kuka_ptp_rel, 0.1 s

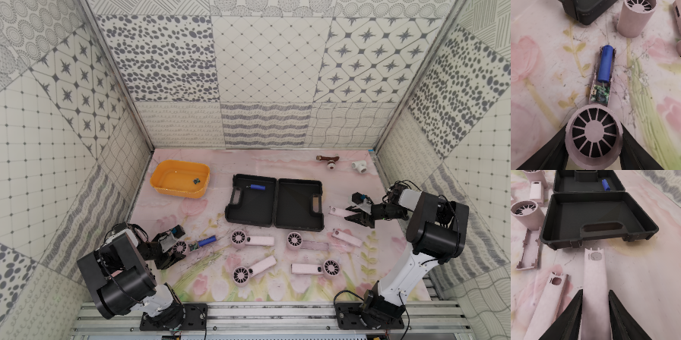R joints -24 110 65 -49 -50 -101, 337 -318 57, 27 72 -64, 95 -31 6, 32. L joints 38 83 34 -45 39 98, 204 330 34, 33 -55 -77, -85 -53 1, 58. Camera -120 62 886, 64 -1 -77, -1 -100 1

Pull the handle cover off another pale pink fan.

R: PTP_REL {A1 -0.02, A2 0.47, A3 -0.33, A4 0.76, A5 -0.03, A6 0.04}
R: GRIP(16.3)
L: GRIP(39.7)
